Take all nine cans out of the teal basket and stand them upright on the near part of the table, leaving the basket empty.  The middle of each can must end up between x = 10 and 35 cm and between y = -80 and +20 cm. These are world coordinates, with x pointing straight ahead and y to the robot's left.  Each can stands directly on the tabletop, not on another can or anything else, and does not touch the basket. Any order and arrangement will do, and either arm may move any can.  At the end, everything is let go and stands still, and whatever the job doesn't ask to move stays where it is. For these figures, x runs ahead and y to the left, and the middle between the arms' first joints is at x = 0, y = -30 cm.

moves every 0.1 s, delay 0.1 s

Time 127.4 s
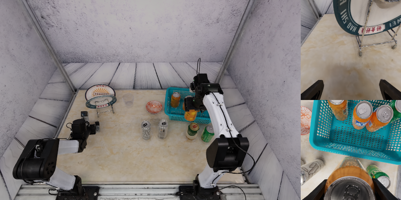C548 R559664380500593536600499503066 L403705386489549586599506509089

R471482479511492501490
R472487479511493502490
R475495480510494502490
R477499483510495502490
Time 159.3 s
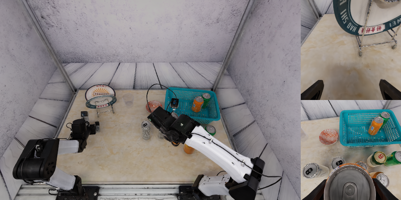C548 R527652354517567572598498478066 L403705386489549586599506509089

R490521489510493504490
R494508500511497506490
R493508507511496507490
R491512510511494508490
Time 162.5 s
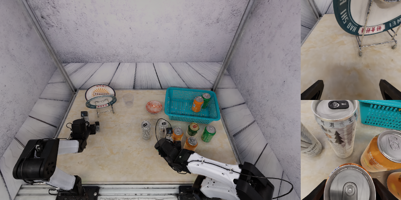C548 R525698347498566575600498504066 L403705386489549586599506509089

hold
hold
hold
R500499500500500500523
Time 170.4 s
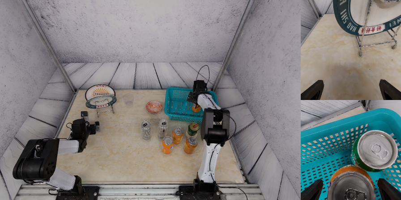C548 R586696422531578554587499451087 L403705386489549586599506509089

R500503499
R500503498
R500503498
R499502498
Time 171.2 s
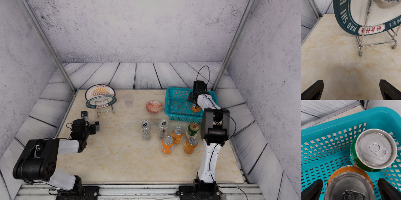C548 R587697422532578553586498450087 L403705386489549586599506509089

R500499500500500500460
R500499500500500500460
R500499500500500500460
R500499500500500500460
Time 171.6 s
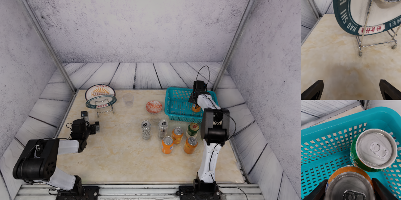C548 R587697422532578553586498450066 L403705386489549586599506509089

R500499500500500500460
R500499500500500500460
R501486503503500499490
R502474506506501499490
R502454507508501498490
R502434508510501498490
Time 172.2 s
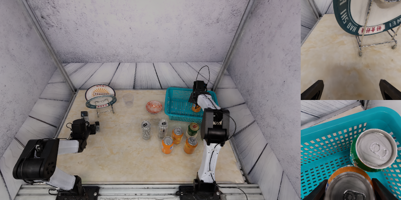C548 R587697422532578553586498450066 L403705386489549586599506509089

R503415506511501498490
R504419508513501498490
R504411503513502498490
R503426500511502498490
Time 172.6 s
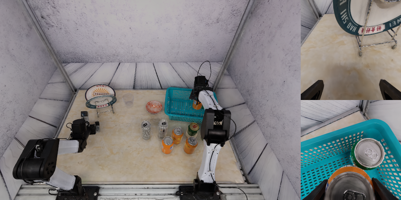C548 R587688422532579552586498450066 L403705386489549586599506509089

R504423493511502498490
R505420485512502498490
R504428487511502498490
R504426482513502497490
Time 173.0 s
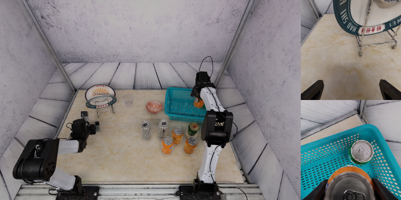C548 R586680419532580551586497449066 L403705386489549586599506509089

R505428478513502497490
R506435467512503497490
R507443460511503498490
R509453456510503498490
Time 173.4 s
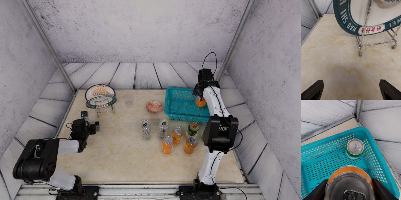C548 R586669411533578553586498449066 L403705386489549586599506509089

R510459457510504498490
R509462459510503498490
R508462460510503497490
R507462461510503497490
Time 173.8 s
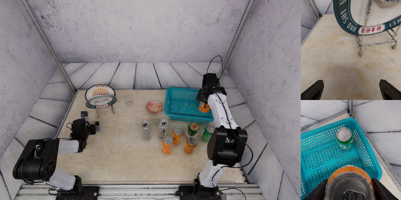C548 R587665396534579551585498447066 L403705386489549586599506509089

R508463460510503497490
R508464460510503497490
R508467459509503497490
R508468459509503497490
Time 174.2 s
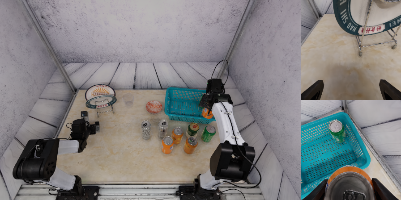C548 R588662382535578551583499444066 L403705386489549586599506509089

R507470458509503497490
R507471458508502497490
R506473458508502497490
R506476459507501497490
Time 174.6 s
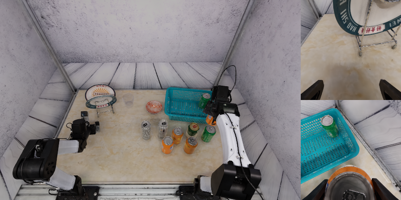C548 R590658368538577551581499441066 L403705386489549586599506509089

R504480459507500498490
R503488460506500498490
R502495462506499498490
R501506469506498498490
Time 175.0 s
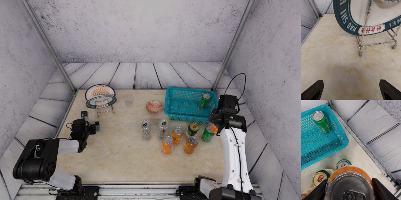C548 R591658353540577550579499438066 L403705386489549586599506509089

R501513476506498498490
R501518487507498497490
R501519498509498497490
R503518508511498496490
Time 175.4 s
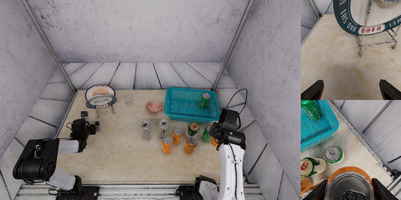C548 R591669341539580545578497437066 L403705386489549586599506509089

R504516514513499495490
R505515517514499495490
R506514519515499495490
R506511519514499495490
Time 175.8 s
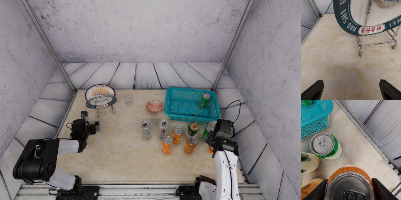C548 R590685339539581543578496437066 L403705386489549586599506509089

R506507520514499495490
R506499520514499495490
R506495519513499496490
R505492517511499496490
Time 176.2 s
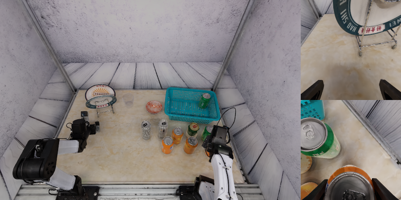C548 R590695339539581543578496437066 L403705386489549586599506509089

R505492516510499497490
R504492514508499498490
R504491514508499498490
R503491513508499498490
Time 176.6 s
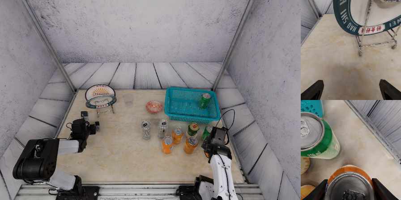C548 R590698339539581544578497437066 L403705386489549586599506509089

R503494511507499498490
R502497509506499499490
R501500507504499499490
R501499505503499500490
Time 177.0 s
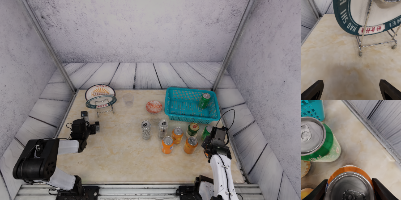C548 R591698341540579546578497437066 L403705386489549586599506509089

R500499504
R499499502
R499499502
R499499502
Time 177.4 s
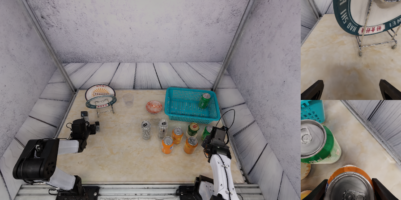C548 R591698342540579547578498437066 L403705386489549586599506509089

R499499502
R499499502
hold
hold
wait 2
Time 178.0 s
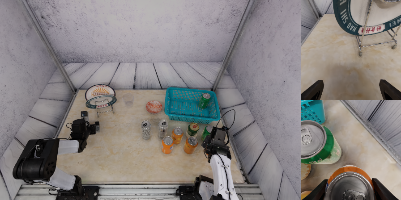C548 R591698342540579547578498437066 L403705386489549586599506509089

R499499501501499500518
R500499501501499500518
R500499501501499500516
R501499500
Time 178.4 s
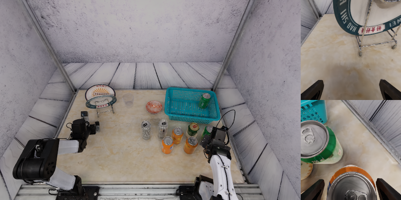C548 R591698342539578549578500438082 L403705386489549586599506509089

R497489495
R494479491
R490462489
R488449490499500499500
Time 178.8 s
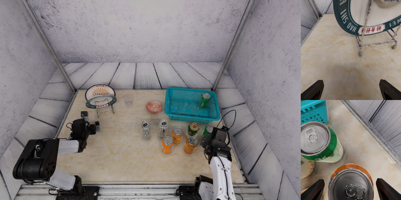C548 R590695341539577550579500439082 L403705386489549586599506509089

R490451499
R494462506496501500500
R499479517495502500500
R503491525495502500500
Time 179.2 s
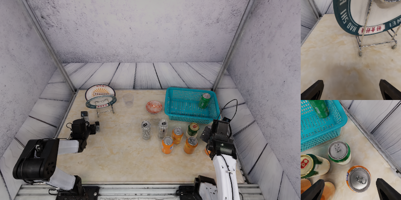C548 R586678345538575555581502442082 L403705386489549586599506509089

R505497532497501499500
R508495538500501498500
R509491543504500497500
R509489547506499497500
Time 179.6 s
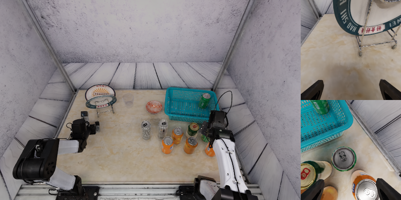C548 R587681352535580549582498443082 L403705386489549586599506509089

R509490548506498497500
R508490549506497497500
R507491550506496497500
R506492550506496497500
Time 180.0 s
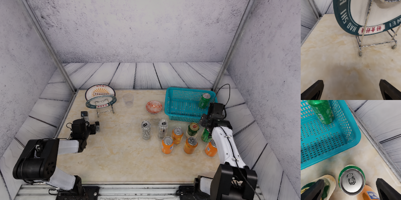C548 R590682367536578551583498444082 L403705386489549586599506509089

R506492551505496498500
R505492551505496498500
R505493551505495498500
R504494549505495498500
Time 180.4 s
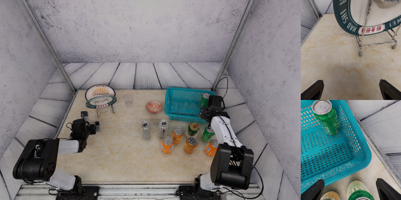C548 R592682379535577553585498447082 L403705386489549586599506509089

R504495549504495498500
R504496549504496499500
R504496549504496499500
R503498548503496499500
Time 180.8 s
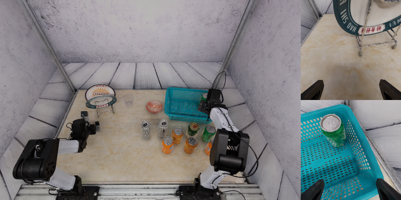C548 R595683395533575557587499451082 L403705386489549586599506509089

R503498548503496499500
R503499546502496499500
R501499533502497499500
R500500529501497499500
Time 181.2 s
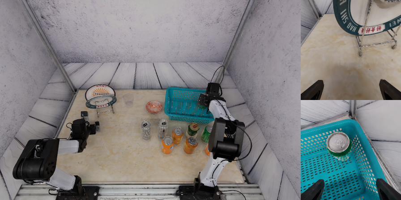C548 R597683409532574559588499453082 L403705386489549586599506509089

R499500525
R499500527
R498503522
R498505517499498500500
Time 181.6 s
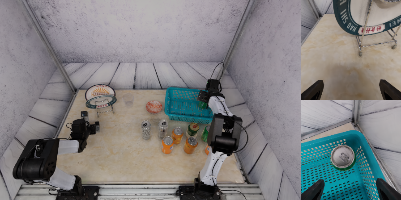C548 R598683417532572562589499455082 L403705386489549586599506509089

R497505514
R498505512
R498504513
R498505512
